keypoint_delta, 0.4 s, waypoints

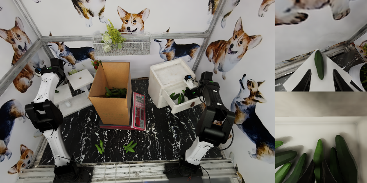R 332 680 555, -20 83 51, 93 -1 37, 13. L -572 615 583, -70 67 24, 31 -2 95, 44. Camera 854, 0 76 65, 100 1 0

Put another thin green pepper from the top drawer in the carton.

R500500500504500502496500498 L497508502496501498497498488
